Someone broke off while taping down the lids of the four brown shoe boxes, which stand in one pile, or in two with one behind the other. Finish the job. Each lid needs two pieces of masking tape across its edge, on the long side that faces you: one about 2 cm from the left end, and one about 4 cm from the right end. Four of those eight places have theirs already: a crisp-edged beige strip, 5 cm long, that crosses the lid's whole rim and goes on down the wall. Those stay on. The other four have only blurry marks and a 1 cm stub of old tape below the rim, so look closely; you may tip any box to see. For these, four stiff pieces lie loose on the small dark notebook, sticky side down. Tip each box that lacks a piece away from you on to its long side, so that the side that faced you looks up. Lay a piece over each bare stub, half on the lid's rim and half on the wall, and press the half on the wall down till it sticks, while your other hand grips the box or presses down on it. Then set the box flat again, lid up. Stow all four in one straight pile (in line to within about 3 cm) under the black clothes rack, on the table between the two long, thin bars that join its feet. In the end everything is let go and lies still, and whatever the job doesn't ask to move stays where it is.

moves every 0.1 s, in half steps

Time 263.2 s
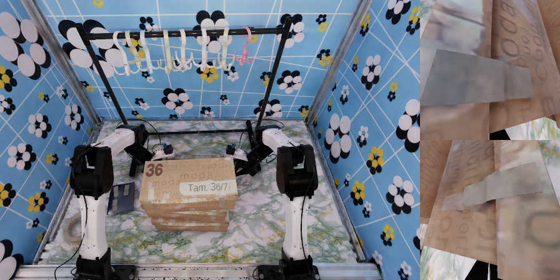C551 R520702372434571475500533594000 L451703373565571475499467406000

R425390515517496537500 L575380504517502461500
R424406513515496537500 L575390502515502461500
R425434505509496537500 L575412495508504463500
R424450500503496535500 L575428491504504463500
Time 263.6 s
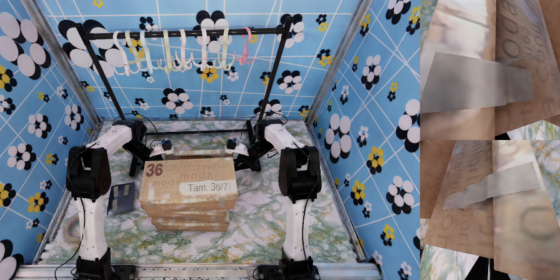C551 R520695373433572480500527596000 L451697375566572478499472404000

R424454500503494535500 L575430491504504463500
R424454500503494535500 L576432494504504463500
R426454501503494537500 L576432494504504463500
R424454500503494537500 L576432494504504463500
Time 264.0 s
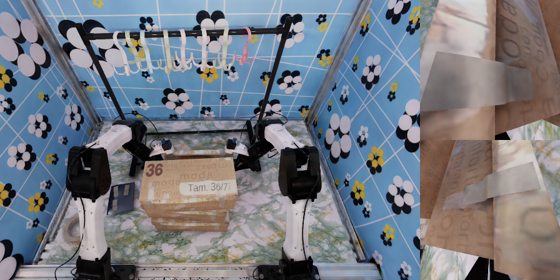C551 R520695373433572480500528596000 L451697375566572478499472404000

R423454502503494535500 L576432494504504463500
R425454503505494535500 L576434494506504462500
R425454503505494535500 L576434494506504462500
R420456513515494537500 L578430501515504461500
R414456524525492538500 L580424507526506460500
R408448537540490539500 L578414519541506459500
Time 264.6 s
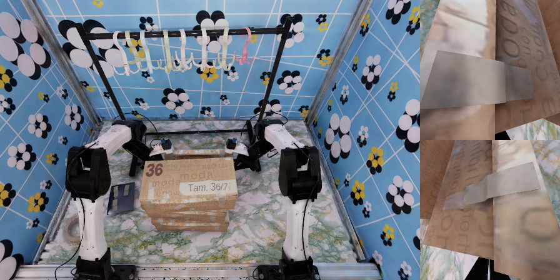C551 R520695374433572481500526597000 L451696376566572480499474403000

R406440543549488537500 L575404529553508461500
R403432552557486538500 L573400539559510461500
R399428557560482537500 L573402547565512463500
R398434561563480533500 L572414551565514463500
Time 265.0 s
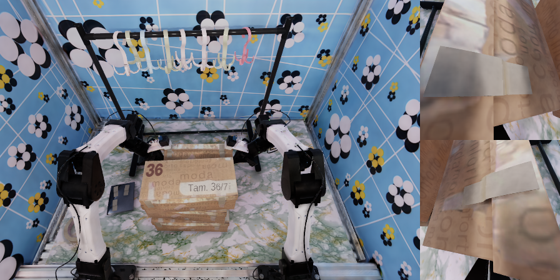C551 R519691382432573498500503600000 L450691383567574499501498400000

R398440561563480532500 L570422550566516465500
R400442561566478528500 L569426552568518468500
R401442564569478527500 L566426556571520471500
R400438566572476526500 L565422557572520473500
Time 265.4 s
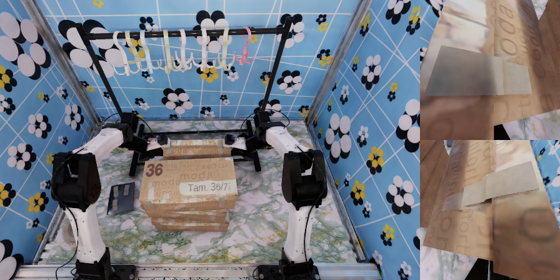C551 R518691390432572513500482598000 L449691390567573514502518402000

R400438566573474526500 L565420557574522474500
R399436563574472525500 L566420556576522475500
R399436563576472525500 L566418554577522477500
R398440561577470523500 L566420554579524478500
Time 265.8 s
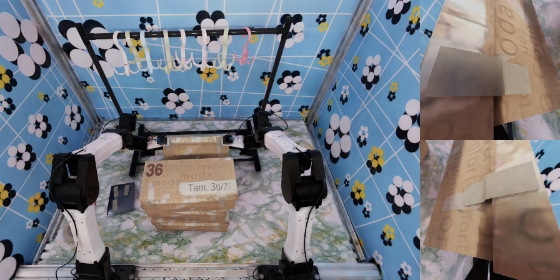C551 R516691401432566531499457590000 L447691401567566533502544410000

R396444560577470523500 L566420554578524480500
R394452560577470521500 L566428554578526480500
R391464556575468521500 L569440552578526482500
R392476553573468520500 L568454548575526483500
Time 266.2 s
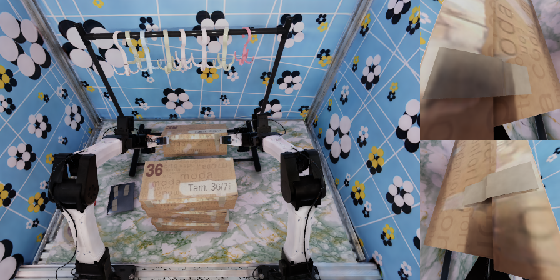C551 R515690411431555547498434575000 L446690410567555550502566425000

R391484548572468518500 L570466544575526485500
R394490539573468516500 L572472537574526487500
R394486534575468514500 L571468534578526488500
R396490522577468515500 L570470523577526490500
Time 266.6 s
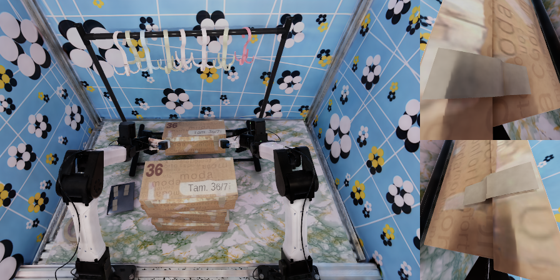C551 R514695418430545556498421561000 L445695417566544561502580440000

R397496512577468515500 L569476514577526490500
R400508496567468514500 L570488498566526490500
R401516486557468513500 L571498488558528492500
R403520474539470509500 L573502478539528492500
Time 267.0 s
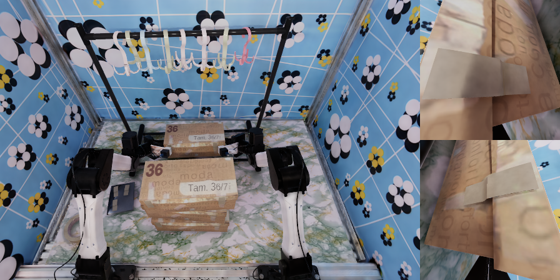C551 R513706423430532563497410543000 L444705421565531569501591458000

R406524467525470508500 L575506470526528492500
R430504477519478506500 L552496477516518495500
R453504489514486503500 L531498483509512497500
R452504486511486504500 L531498483505510497500
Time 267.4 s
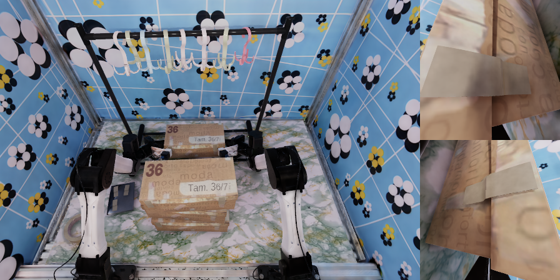C551 R513707423430529565498408539000 L444706422566527570501593464000

R470504494510492501500 L516500489505506497500
R483502501510498501500 L503502492504502499500
R494502506509500499500 L492502497504498499500
R503502509509504499500 L485502499504496501500
R503502509509504499500 L485502499504494501500
R510500509508504501500 L484502497
R515498507508504501500 L478500495503496499500
R519496506508504501500 L475500494
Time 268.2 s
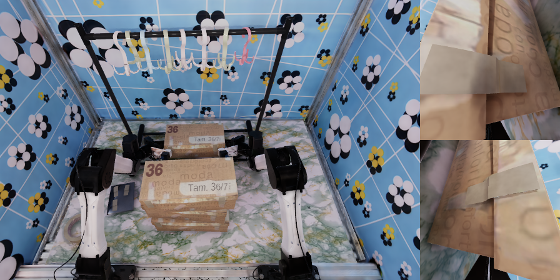C551 R513708423429530564497408540000 L443707422565528570500593463000

R521492507508504501500 L472496495
R524484510508504501500 L475494494
R530480512511504499500 L477492494
R527478513511504499500 L481490494
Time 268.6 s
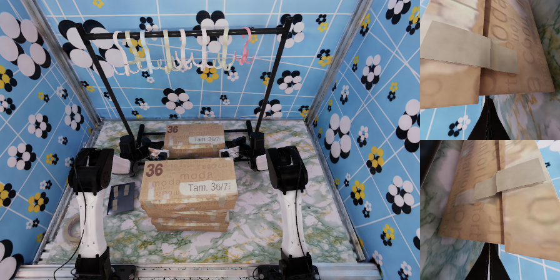C551 R515709422429531564497409541000 L441708421565528571501592462000

R519476513511504499500 L487488496
R513476513513504500500 L489486496
R508476513513504500500 L492486497
R510476514513504500500 L492486497
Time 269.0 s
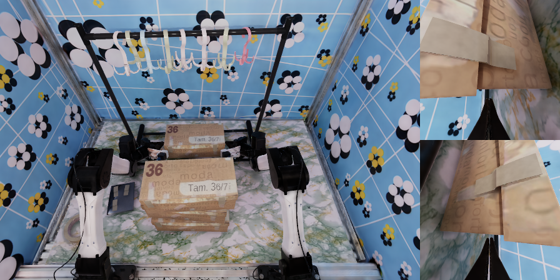C551 R516709422429531564497409542000 L440708421565529570501592461000

R510476514513504500500 L492486497
R510476514513504500500 L492482499506498500500
R508478513513504500500 L492478504506498500500
R507484511508504501500 L496476507506498500500
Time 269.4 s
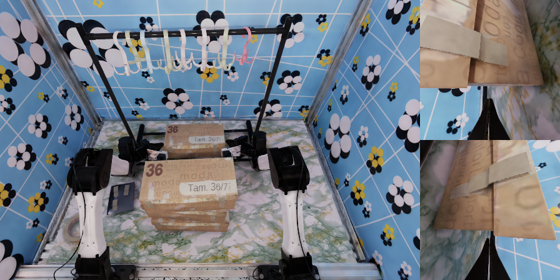C551 R517707423430528565498408538000 L439709420565529571501592461000

R504490508 L498478506506500500500
R503496505 L501482504
L501490503
hold
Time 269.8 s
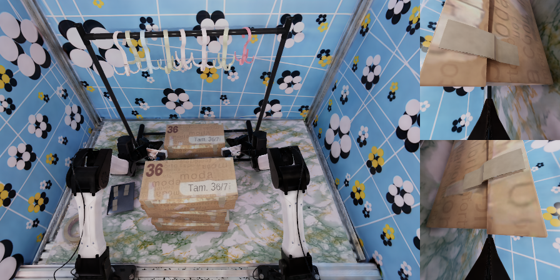C551 R517706423430527566498407536000 L439706421565527571501593464000

hold
hold
R500480494 L500478494
R500458487 L500456487
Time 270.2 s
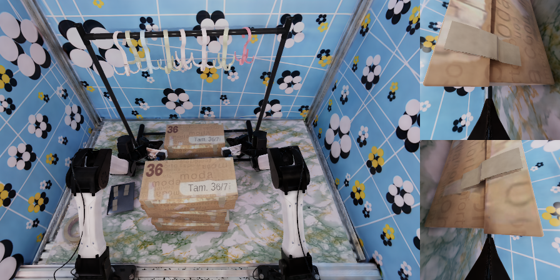C551 R517704423431527567498407535000 L439705421565526572501593464000

R506448464500498500500 L494448462498504499500
R513454443500494500500 L489456439498510499500
R521472425496494501500 L482476420494512500500
R523482419496492501500 L480486415492512499500
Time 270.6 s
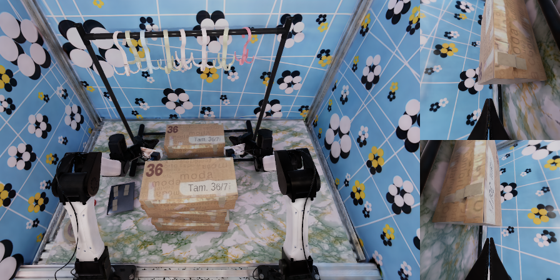C551 R520694415431525567499406534000 L436694412567525570501594467000

R519480418497490501500 L482484414492512499500
R509482442499490502500 L492490436492510497500
R505478441502490501500 L492486436494510498500
R507478435502490501500 L491488432492510497500
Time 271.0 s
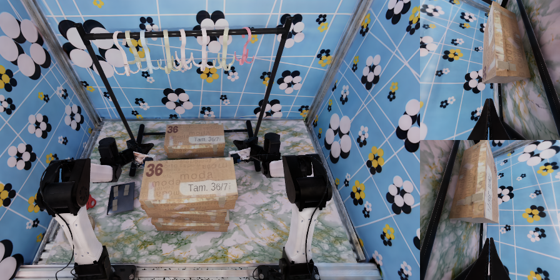C551 R524689406429525566499406534000 L433689402569524568500594467000

R511478417499490502500 L485486417491510497500
R508480439499490502500 L491488438492508497500
R504480438499490502500 L494488437493508496500
R503484434497488501500 L496494429491508495500
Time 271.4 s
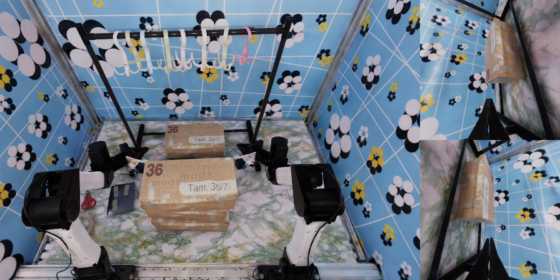C551 R526683396428523566499405532000 L431683392571523566500595468000

R505486415495488503500 L492490415491508495500
R502492435495490503500 L494492437493508496500
R501494433495488503500 L497490438493508496500
R499498428491488501500 L498494430491508495500
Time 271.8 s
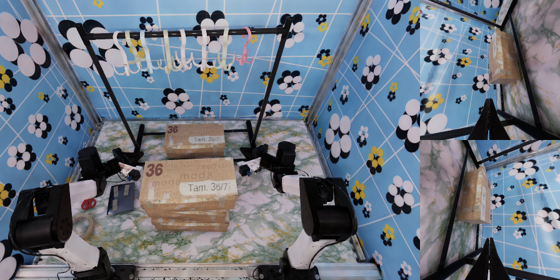C551 R528677386426520564499404529000 L429677381573520565500595470000

R502496412491488503500 L497492413489508494500
R497498432491488501500 L501496435491506495500
R495500433491488503500 L504496436489506494500
R494506429489488503500 L504502430487506494500
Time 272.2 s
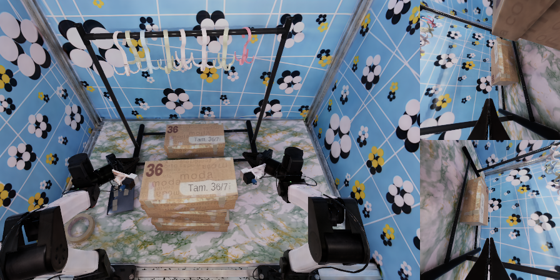C551 R529671376424518562499404527000 L428671371574518564501596472000

R495504412488488504500 L503496415488506492500
R495504433489490503500 L505500434488506492500
R493504432489488503500 L509504435486506491500
R490508427486488504500 L511506430484504492500
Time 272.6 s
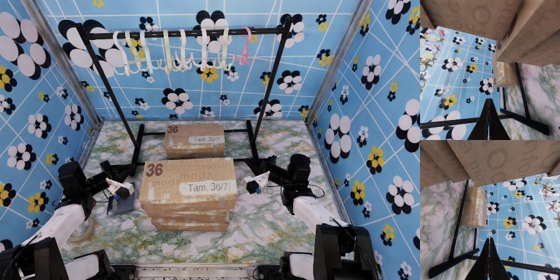C551 R529666365422515561500403524000 L428666360575516564502597475000

R489506412486488504500 L511500415486502491500
R490510436486490504500 L510504438485502493500
R483498429491492501500 L516498432489500494500
R482488416493492502500 L523488419493496496500
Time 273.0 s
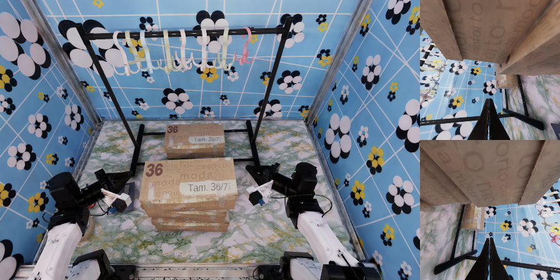C551 R528661354420512559500402520000 L430661348575513565501598480000

R463468395498496499500 L543470401499494497500
R447452392501498498500 L559454397500492500500
R457490433487500500500 L543486440485492495500
R485522480475506498500 L511516487471488492500
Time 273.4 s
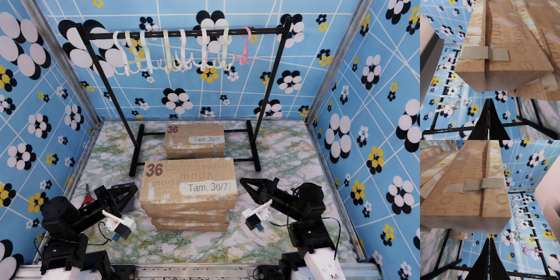C551 R520648335417504555499400506000 L441651331578506563498600494000

R506544519469512498500 L483528520471482492500
R507532517477508499500 L485522518477486494500
R503518511484504499500 L489514515482490496500
R501516509485502499500 L492512512484492497500
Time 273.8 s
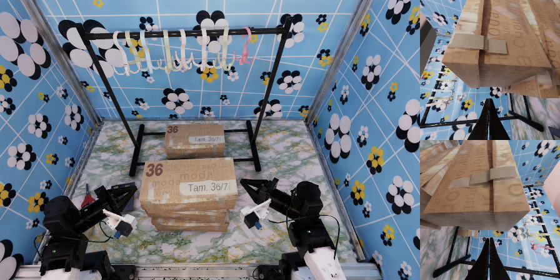C551 R521652337419509558499401513000 L439653332574509566500599487000

R500510506490502499500 L494506511489496496500
R499504502 L498500506494498498500
L499496502
L500494500
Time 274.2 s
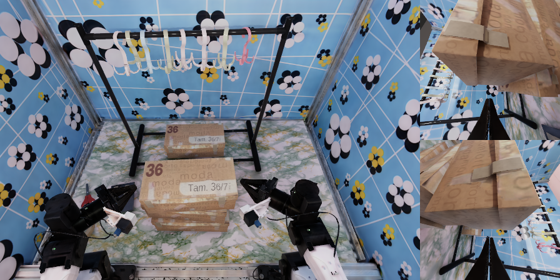C551 R521654338420512559498402518000 L438654333573512568501598482000

R498496499 L501496498
hold
hold
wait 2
R493504502 L511504506502496501500
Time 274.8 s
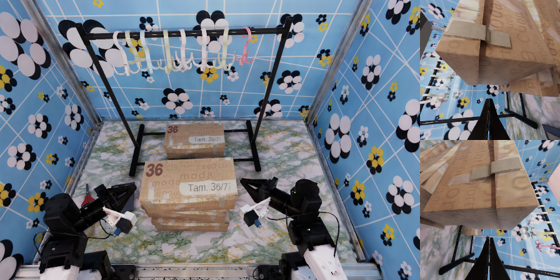C551 R521653338420512559498402518000 L438654334572512568501598482000

R487508506502504501500 L521508513502490501500
R475510504 L534510511502492501500
R470512503 L534514513503490499500
R474516502500504500500 L521516513503488499500
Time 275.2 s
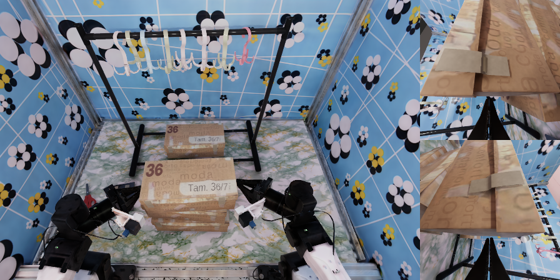C551 R517653337419512557498402517000 L445654333575512565500598482000

R482518504500504500500 L515512513503490499500
R484514497499496502500 L513508504501498498500
R476514484499486502500 L520508492501508498500
R466512463499472504500 L532508475499522496500
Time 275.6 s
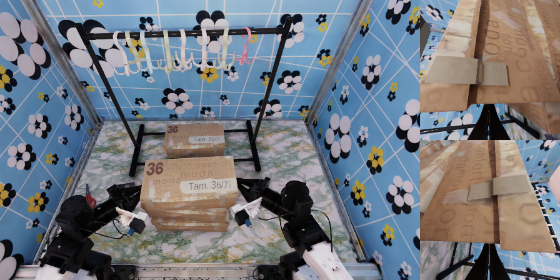C551 R516653338421512560499401517000 L447655334572512568501598482000

R457510446499462504500 L540506461499534496500
R458502444499460504500 L541496459502536494500
R456492443501458504500 L542486457504538495500
R455466451504458506500 L543460466508538494500
R454440461508458507500 L542432474511538493500
